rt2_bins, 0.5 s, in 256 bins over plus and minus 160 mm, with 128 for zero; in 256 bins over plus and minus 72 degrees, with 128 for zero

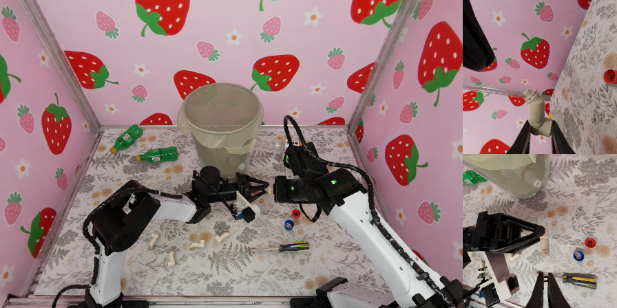R 259 -177 230, 49 26 -83, 6 -96 -27, 7. L 315 -142 163, 16 -99 -6, -21 2 -98, 22. Camera -146 -43 875, 64 0 -76, -1 -100 -1

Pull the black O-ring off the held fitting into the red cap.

0 124 126 136 142 138 103 246 128 128 128 128 128 128 223
